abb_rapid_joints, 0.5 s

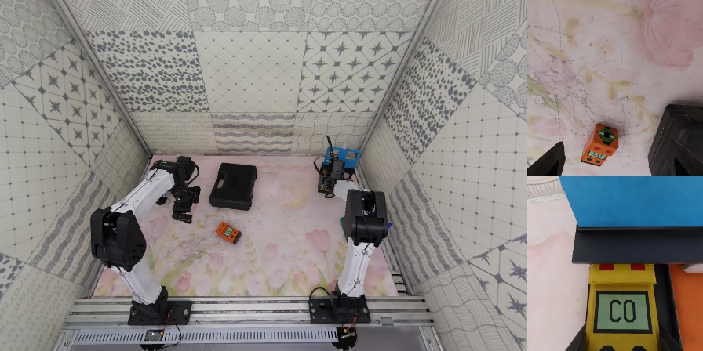R joints -4 119 77 -6 6 6, 529 -362 46, 65 -16 -74, -23 -97 0, 52. L joints -11 104 89 -75 2 -96, 326 235 122, -3 -6 -100, 100 -8 -2, 92. Camera -106 -40 878, 63 -1 -78, -1 -100 1
T_ROB_R: MoveAbsJ [-3.9,118.8,77.3,-6.0,6.0,6.3], vmax, fine, tool0;
T_ROB_R: g_MoveTo 52.0;
T_ROB_L: MoveAbsJ [-10.9,103.8,89.0,-75.4,2.4,-96.4], vmax, fine, tool0;
T_ROB_L: g_MoveTo 91.9;

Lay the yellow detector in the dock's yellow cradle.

T_ROB_R: MoveAbsJ [-3.7,117.9,67.5,10.1,6.6,5.6], vmax, fine, tool0;
T_ROB_R: g_MoveTo 39.8;
T_ROB_L: g_MoveTo 92.5;
